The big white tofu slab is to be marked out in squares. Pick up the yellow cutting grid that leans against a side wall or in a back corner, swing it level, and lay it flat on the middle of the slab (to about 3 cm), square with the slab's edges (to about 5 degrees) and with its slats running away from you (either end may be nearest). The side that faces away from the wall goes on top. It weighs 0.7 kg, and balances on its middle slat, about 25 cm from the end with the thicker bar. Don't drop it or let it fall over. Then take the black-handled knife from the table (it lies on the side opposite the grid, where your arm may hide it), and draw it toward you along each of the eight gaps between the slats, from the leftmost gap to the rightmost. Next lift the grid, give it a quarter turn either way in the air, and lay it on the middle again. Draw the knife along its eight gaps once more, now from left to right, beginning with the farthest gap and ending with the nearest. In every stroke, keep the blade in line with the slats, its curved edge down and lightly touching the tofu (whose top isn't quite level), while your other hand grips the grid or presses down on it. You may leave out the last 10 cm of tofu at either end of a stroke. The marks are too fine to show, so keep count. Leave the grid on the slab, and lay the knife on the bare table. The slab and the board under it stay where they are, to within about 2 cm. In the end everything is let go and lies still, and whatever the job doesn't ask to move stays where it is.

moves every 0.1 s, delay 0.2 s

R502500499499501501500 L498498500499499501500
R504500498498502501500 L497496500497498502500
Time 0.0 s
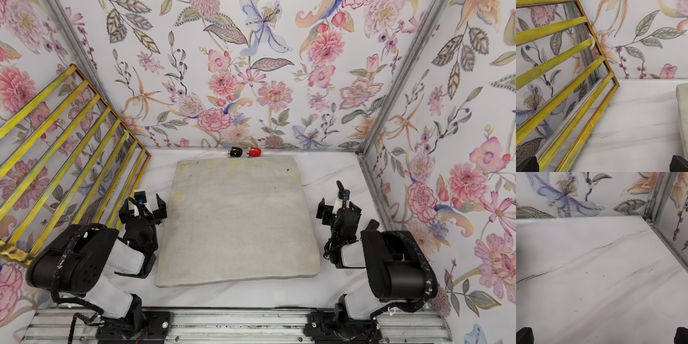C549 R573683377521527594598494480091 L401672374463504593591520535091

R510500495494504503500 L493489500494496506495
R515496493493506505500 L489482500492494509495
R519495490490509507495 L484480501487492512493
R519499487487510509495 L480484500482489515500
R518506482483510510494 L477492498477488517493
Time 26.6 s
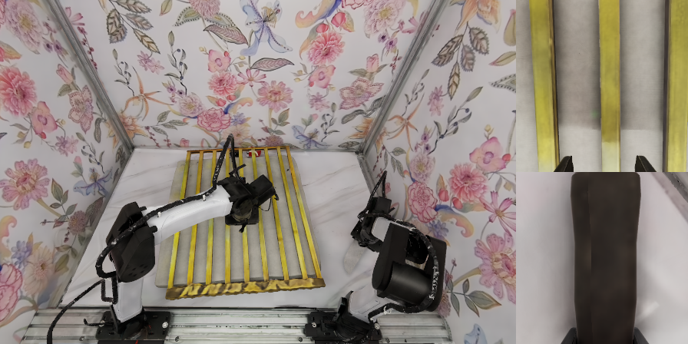C549 R599707350524594526576499434031 L488679358497593536600501505044

R491456504502494503490 L500497501
R484459511506488504490 L504488504501509495500
R476466513508482505490 L507480507503516492500
R468469513510477507490 L508473509504520489505
R465466516513475507490 L507467511505522487505
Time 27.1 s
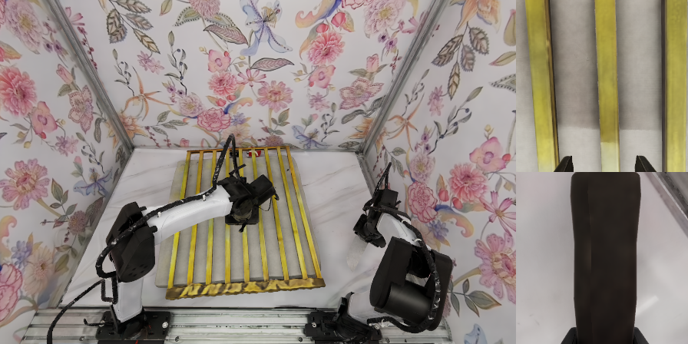C549 R595695349517594528581503441031 L489679358500593536600501499044

R464463518515474507490 L509464511505523486500
R464461518516473506490 L511466510505524487500
R463461517517472507490 L512469509505525487500
R462461516517472507490 L512470508505525487500
R460461514516471507490 L512468508505525486500
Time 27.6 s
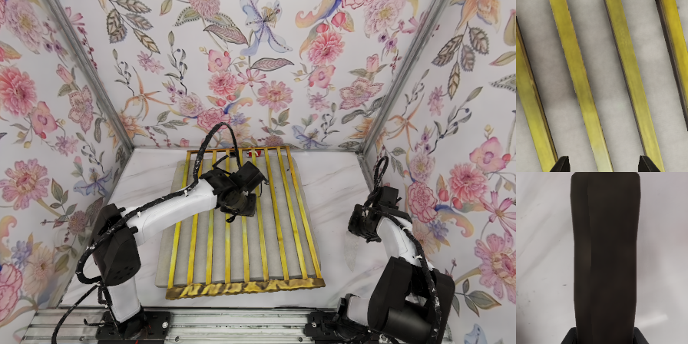C549 R584687352500591541592516464031 L490670363518591538597490477048

R459460514516471507490 L512466507506525485500
R459459513516471508490 L512465507507526485505
R459459512515471508490 L514462507508526484505
R458459511515471508490 L514460507509527483500
R458459510514471508490 L515457507509527482500
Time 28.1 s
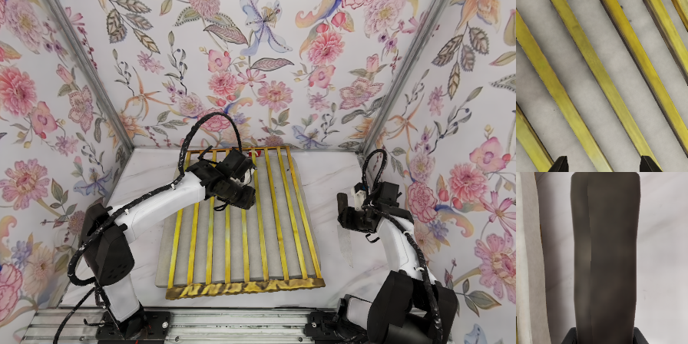C549 R572678356478583551596527497031 L492665366536587532587482454051

R457459509514472508490 L516454507511527481500
R457460509513472509490 L517452507511527480500
R457461508513472509490 L516454505511528480505
R457461508513472509490 L515455505511528480505
R456460507514472509490 L515460504511529480500
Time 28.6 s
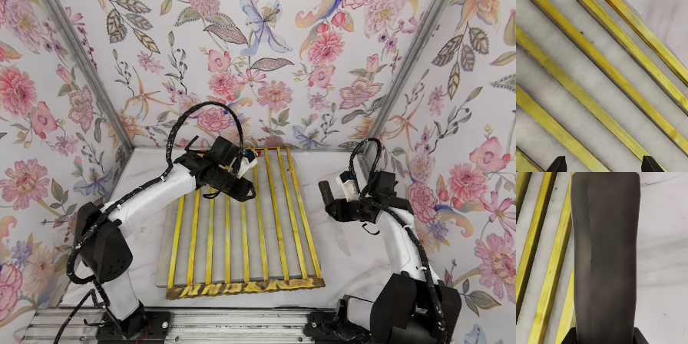C549 R558667359456574551590532531031 L494657369555580524568473432054

R455459507515472510490 L515466503510529481500
R455460507516473510490 L514470501509529482500
R456460506516473511490 L513471499509529482500
R456462505517473511490 L510470497509528482500
R457463504518473511490 L509470495509528481500
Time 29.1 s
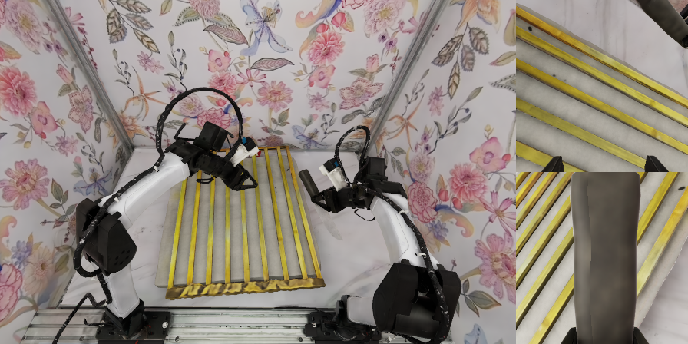C549 R544657363437564544573531561031 L496647373574566513541471413057

R457466502519473512490 L508471494509527481506
R458468502519474512490 L507473493508527481506
R469472502515480510490 L506478491506521485500
R471475502514482510490 L504479491505519485500
R473478501513483510490 L503480490504517486500
